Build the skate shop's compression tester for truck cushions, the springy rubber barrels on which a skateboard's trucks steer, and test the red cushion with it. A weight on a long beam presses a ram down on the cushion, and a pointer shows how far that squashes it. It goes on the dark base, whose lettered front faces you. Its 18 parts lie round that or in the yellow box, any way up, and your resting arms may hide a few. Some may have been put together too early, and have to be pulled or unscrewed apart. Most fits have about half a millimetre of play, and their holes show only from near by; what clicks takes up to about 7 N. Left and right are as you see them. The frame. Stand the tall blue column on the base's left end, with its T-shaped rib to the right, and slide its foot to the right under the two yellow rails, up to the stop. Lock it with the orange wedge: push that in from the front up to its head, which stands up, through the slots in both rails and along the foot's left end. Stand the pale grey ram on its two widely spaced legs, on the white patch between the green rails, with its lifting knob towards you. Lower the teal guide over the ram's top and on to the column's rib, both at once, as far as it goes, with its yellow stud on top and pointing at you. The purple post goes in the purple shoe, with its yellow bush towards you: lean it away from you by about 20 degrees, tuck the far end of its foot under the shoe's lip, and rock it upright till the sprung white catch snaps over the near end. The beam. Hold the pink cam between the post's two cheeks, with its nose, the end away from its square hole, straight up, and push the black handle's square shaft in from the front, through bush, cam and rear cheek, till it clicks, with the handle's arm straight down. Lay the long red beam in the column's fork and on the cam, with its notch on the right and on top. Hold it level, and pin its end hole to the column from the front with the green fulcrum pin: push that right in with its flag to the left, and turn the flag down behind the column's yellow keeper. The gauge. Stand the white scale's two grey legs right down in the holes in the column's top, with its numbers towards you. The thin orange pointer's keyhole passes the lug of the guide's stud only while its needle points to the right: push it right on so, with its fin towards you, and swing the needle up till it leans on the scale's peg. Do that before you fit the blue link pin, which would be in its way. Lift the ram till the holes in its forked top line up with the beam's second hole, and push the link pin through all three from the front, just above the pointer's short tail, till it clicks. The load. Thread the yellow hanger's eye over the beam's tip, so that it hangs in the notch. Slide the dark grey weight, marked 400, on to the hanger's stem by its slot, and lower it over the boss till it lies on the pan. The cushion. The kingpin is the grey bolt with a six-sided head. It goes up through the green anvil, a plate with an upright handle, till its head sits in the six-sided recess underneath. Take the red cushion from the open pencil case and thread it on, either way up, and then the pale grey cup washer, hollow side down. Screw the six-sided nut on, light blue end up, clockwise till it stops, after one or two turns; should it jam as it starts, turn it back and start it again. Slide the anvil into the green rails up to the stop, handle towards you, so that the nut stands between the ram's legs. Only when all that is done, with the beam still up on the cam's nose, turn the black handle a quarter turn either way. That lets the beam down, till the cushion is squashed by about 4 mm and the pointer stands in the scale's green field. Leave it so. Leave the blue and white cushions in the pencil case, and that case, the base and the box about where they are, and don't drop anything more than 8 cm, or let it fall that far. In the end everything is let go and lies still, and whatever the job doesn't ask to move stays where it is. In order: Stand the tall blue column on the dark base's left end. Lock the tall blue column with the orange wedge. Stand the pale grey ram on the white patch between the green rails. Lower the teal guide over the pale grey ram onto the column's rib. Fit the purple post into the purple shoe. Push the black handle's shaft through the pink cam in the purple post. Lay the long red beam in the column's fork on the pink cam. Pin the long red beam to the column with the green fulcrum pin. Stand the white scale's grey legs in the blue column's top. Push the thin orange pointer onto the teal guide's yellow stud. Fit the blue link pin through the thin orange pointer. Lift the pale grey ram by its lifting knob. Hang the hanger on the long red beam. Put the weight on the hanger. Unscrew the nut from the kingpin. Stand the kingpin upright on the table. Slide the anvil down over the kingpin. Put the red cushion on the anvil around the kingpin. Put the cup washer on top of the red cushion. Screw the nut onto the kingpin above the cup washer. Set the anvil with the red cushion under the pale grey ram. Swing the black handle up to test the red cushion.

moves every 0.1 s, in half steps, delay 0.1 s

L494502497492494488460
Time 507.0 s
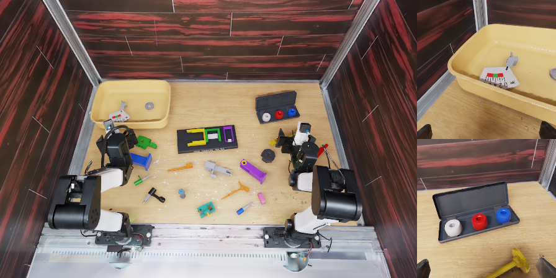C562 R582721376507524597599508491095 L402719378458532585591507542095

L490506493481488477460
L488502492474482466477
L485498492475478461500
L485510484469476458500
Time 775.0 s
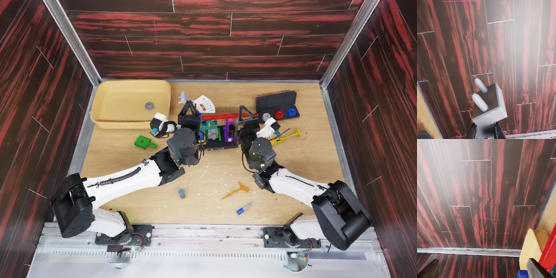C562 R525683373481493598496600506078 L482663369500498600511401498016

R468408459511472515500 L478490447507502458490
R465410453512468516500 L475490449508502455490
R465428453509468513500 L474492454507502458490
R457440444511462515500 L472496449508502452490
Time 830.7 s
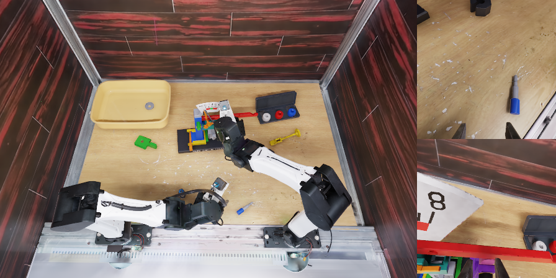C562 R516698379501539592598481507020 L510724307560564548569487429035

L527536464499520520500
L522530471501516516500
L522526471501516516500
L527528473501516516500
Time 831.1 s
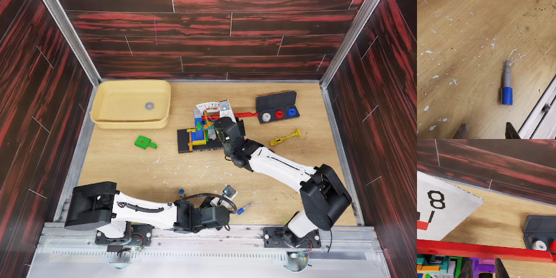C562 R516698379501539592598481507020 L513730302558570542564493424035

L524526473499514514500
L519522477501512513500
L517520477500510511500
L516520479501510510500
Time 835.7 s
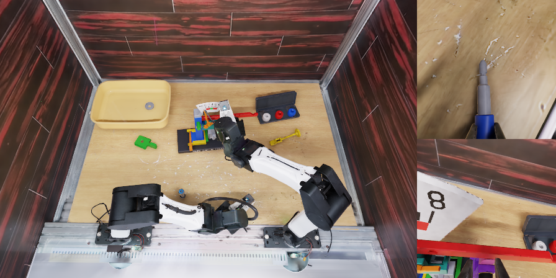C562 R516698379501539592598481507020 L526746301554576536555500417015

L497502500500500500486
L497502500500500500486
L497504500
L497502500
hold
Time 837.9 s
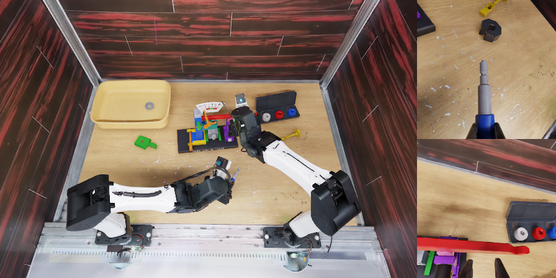C562 R530699381504552585598481507020 L517719322563560550577463448015

L480434564489460453490
L480436567489460453490
L479440568489460453490
L477440573488460451490
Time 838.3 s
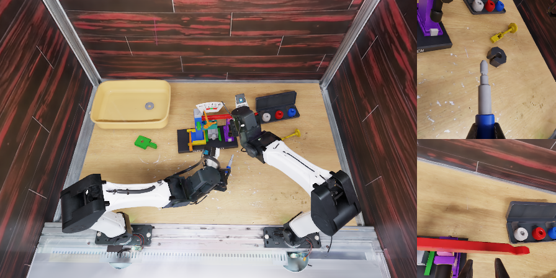C562 R530699381504552585598481507020 L513713332563552558577446466015

L477442575489460450490
L476442577491460451490
L476444577491460451490
L477450578492462453490
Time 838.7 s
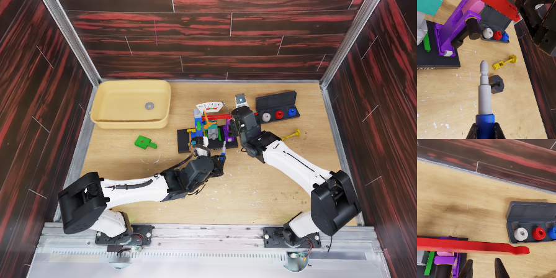C562 R530699381504552585598481507020 L510710342560545566571431482015

L480456576492464456490
L487464563494472464490
L492472553497478470490
L498472548500484476490
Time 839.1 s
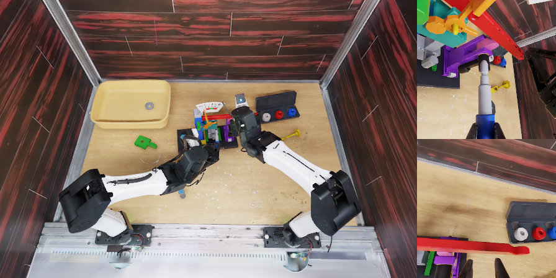C562 R530699381504552585598481507020 L505707354555539574558419500015

L501470540502488479490
L506474533504492483490
L510474526505496485490
L512478525505498487490
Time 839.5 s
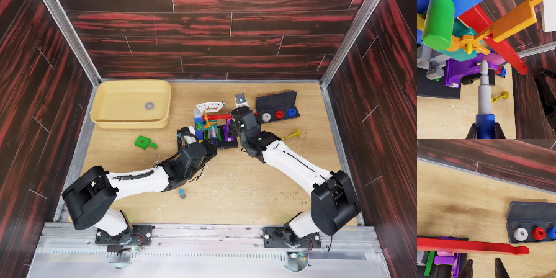C562 R530699381504552585598481507020 L503708359552537577554416505015

L512480522505500490490
L512482522505500490490
L512482522505502490490
L512480519505502490490
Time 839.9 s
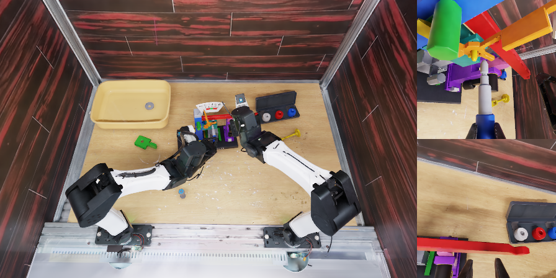C562 R530699381504552585598481507020 L503710361551537577553415505015

L511476515506502492490
L514472509506502492490
L512474508506502492490
L512476508505500493490
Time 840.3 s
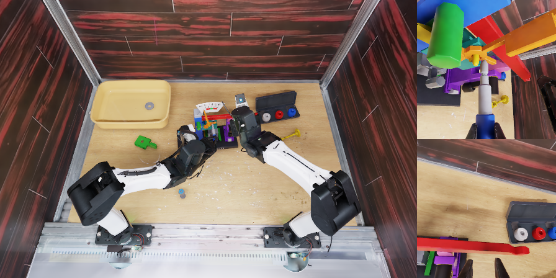C562 R530699381504552585598481507020 L503710362552536577552415505015

L510476507506500495490
L510478507504500496490
L507480505
L504486504
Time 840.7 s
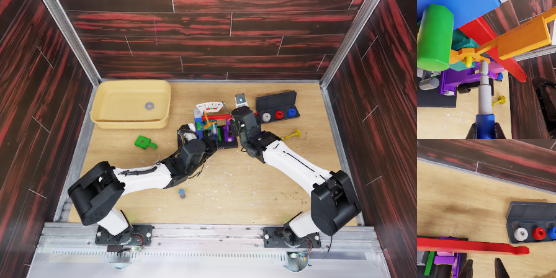C562 R530699381504552585598481507020 L504708363553534578550414504015

L501496501
hold
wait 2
R529496493500494494495
R557492485500486489495
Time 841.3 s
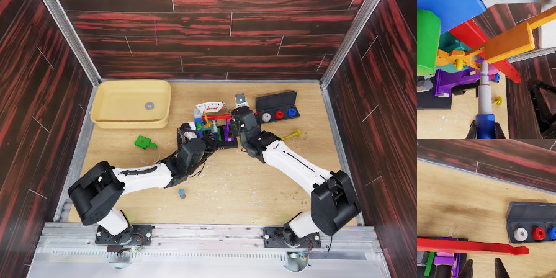C562 R531698381504551586598480507019 L505707363553533578549413503015

R562494481501484486494
R555512471499474479495
R535534465497460470495
R526552460496452463495
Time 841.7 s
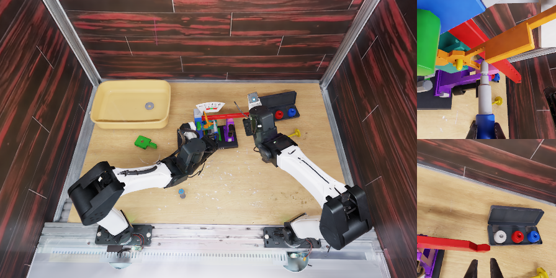C562 R542694379504548588596473510011 L505707363553533578550413503015

R520550463497450462495
R501544469502448460495
R490544471504448461500
R483548475507448461500
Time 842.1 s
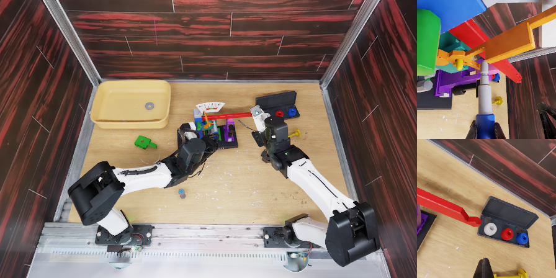C562 R548699373496548588585456528000 L505707363553533578550413503015

R480550478507448461500
R474548483510450461500
R469546485511450462507
R462546486514450462500
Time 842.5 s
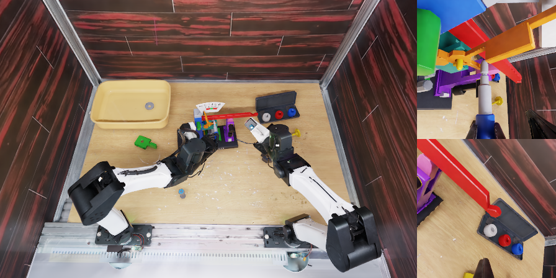C562 R547706370487546588567439542000 L505707363553533578550413503015

R459548488516452461500
R452550492517452462500
R448556494517452462500
R442558493517454462500
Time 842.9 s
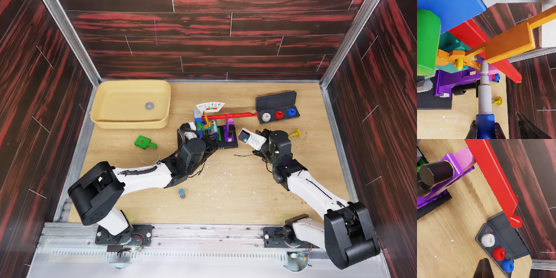C562 R544710369479543588548426547000 L505707363553533578550413503015

R435556494520454463500
R431552496523454463500
R431554499523456463500
R428552498526456463500
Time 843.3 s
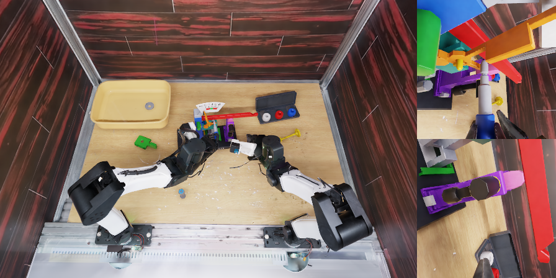C562 R535719370469540586519414547000 L505707363553533578550413503015

R426550500527458464500
R424550500530458464500
R421550500530458464500
R421546502530462467500
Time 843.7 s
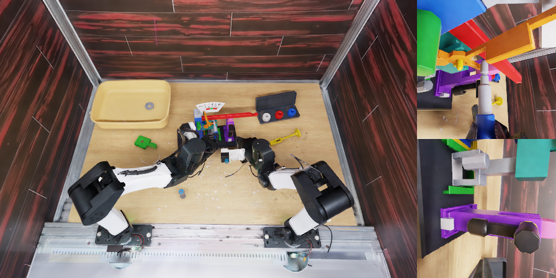C562 R525727372461537584494408538000 L505707363553533578550413503015

R425534507529466473500
R435520509529470479500
R447516505523476481500
R456520500518480484500
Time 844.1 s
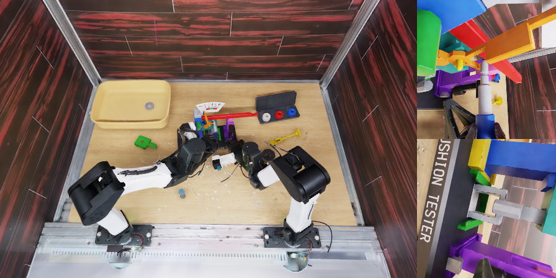C562 R515733374454532583475406523000 L505707363553533578550413503015

R463524496512482486500
R471528495508484488500
R476530492505486490500
R475530490503486492500
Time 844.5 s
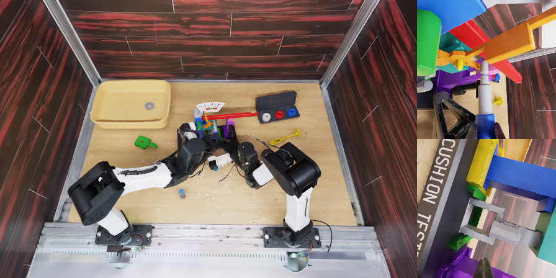C562 R510733376451528583468406513000 L505707363553533578550413503015

R474532489500486492500
R475534488500486492500
R478532488499488493500
R484532485497490494500
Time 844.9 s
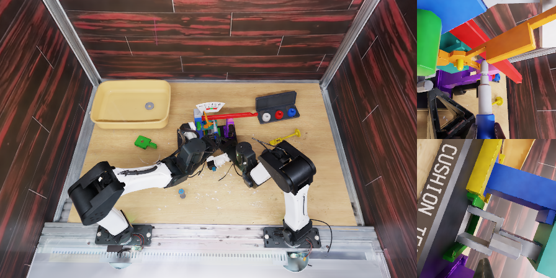C562 R508733377450526582465407509000 L505707363553533578550413503015

R487530482496490496500
R489528483494492497500
R491530484492492497500
R492532483492492497500
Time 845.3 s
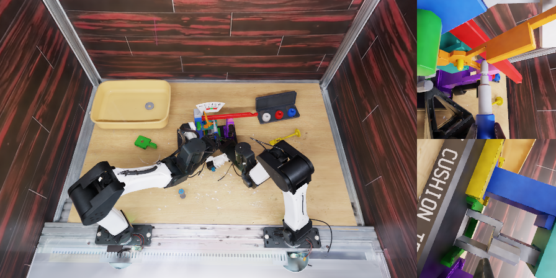C562 R507734377449525582464407506000 L505707363553533578550413503015

R492532483492492497500
R494530484492492497500
R496520487493494498500
R499512490
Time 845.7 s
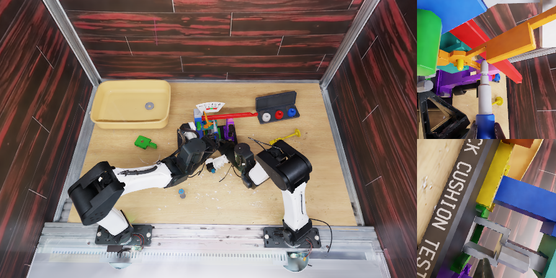C562 R506736376447527580463407507000 L505707363553533578550413503015

R502510493
R503510494
R503508497
R501506499
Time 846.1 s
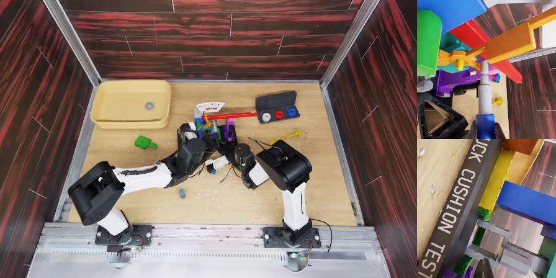C562 R506737375446528579463407508000 L505707363553533578550413503015

R501504499
hold
hold
hold
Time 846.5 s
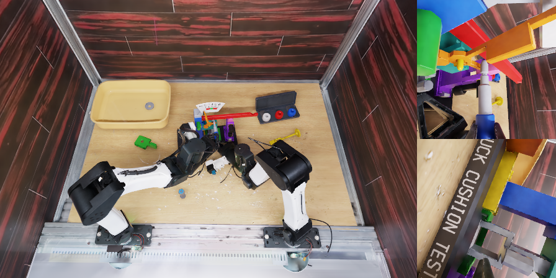C562 R506738375446529579463408508000 L505707363553533578550413503015

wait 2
R495500507
R491500514
R491500514
R489496518
R488496519
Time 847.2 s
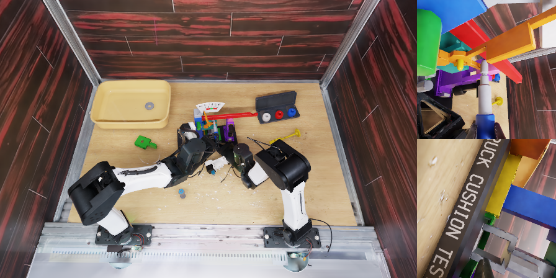C562 R505738375446530579462408509000 L505707363553533578550413503015

R488496519
R485496519
R486496521
R488496519
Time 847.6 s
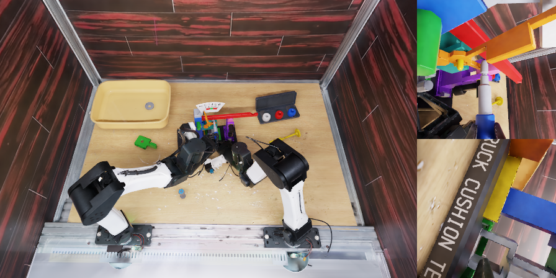C562 R503739377445530578462408509000 L505707363553533578550413503015

R492496515
R497496511
R495496510
R497494511
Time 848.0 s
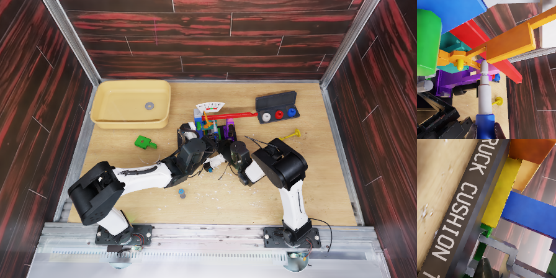C562 R502739378445530578462408509000 L505707363553533578550413503015

R497494511
R500494508
R501496504
hold
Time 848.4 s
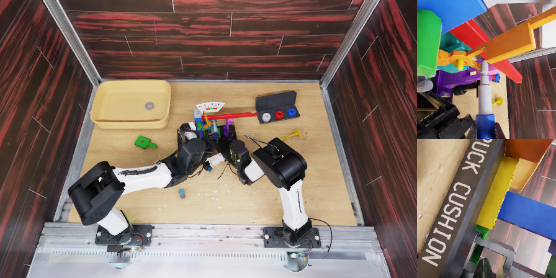C562 R502738379445529578463408509000 L505707363553533578550413503015

R501492501
R501488501
R500486503
R499478501
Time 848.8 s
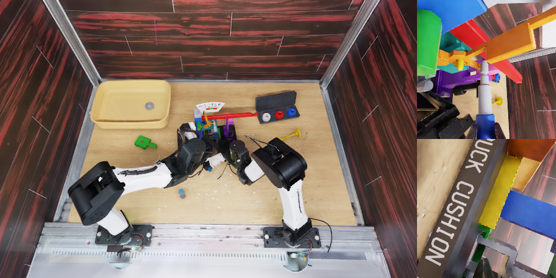C562 R502739379446530578462408510000 L505707363553533578550413503015

R500468503
R499466501
R498458504506498503500
R498454504506500503500
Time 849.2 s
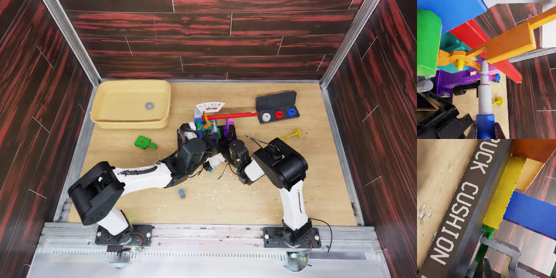C562 R502739379446532578461408511000 L505707363553533578550413503015

R497458503506498503500
R498456504507500505500
R498456504506498503500
R498458504506498503500
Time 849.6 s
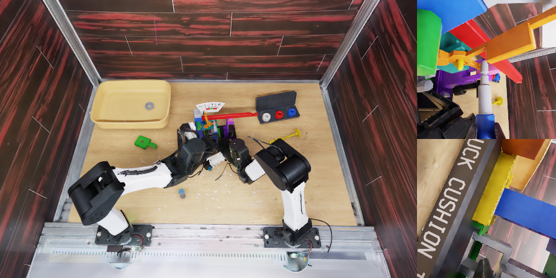C562 R502737379446532578461408511000 L505707363553533578550413503015

R498454504508500503500
R498450504508500503500
R498448507510500505500
R497444506510498505500
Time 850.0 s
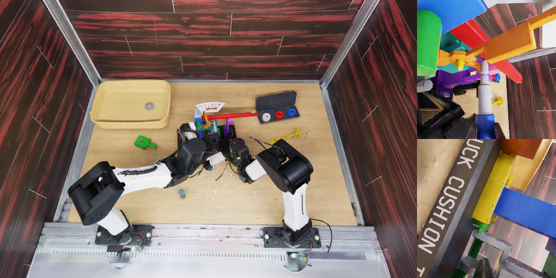C562 R502737378447534578460409512000 L505707363553533578550413503015

R495440507511498506500
R495440507511498506500
R495434510512500508500
R495430510515500508500
